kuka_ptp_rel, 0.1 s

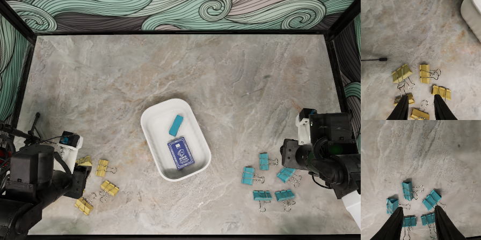R joints 3 75 58 -56 3 11, 275 -300 128, 30 -5 -95, -14 -99 1, 39. L joints -8 57 45 -53 2 4, 230 263 128, 42 -10 -90, -23 -97 1, 36. Camera 166 -4 753, 30 1 -95, 0 -100 -1

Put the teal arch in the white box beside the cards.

END
